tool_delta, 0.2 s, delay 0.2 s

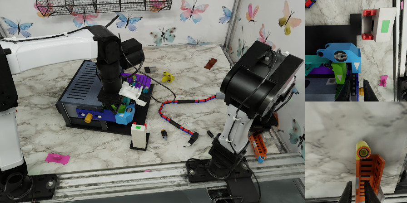R 349 651 462, 3 100 0, 100 -3 1, 22. L -123 530 481, -1 100 1, -17 0 -98, 23. Camera 685, -1 72 69, 100 1 0

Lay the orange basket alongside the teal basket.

R499499504500500500499 L500500500500500500499
